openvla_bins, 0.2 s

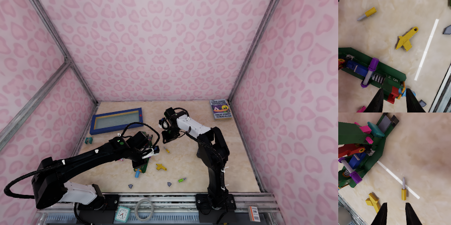R -19 180 888, -37 66 66, 75 -20 63, 26. L -137 266 784, 27 52 81, 29 76 -58, 33. Camera 884, -2 -64 -77

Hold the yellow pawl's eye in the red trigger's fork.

128 128 128 128 128 128 72 142 134 133 128 133 156 90
